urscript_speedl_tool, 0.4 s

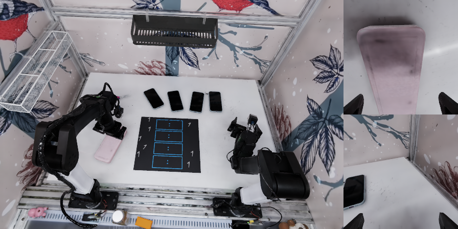R 372 749 452, 39 18 90, 92 1 -40, 93. L -270 800 407, -1 100 -4, 94 -1 -33, 93. Camera 872, 2 83 55, 100 -2 0

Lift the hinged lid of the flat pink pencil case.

speedl(in_tool([0.000, 0.000, 0.000, 0.00, 0.00, 0.00]), a=5) # right
rq_move(0) # right
speedl(in_tool([0.000, -0.001, 0.015, 0.00, 0.00, -0.01]), a=5) # left
rq_move(0) # left
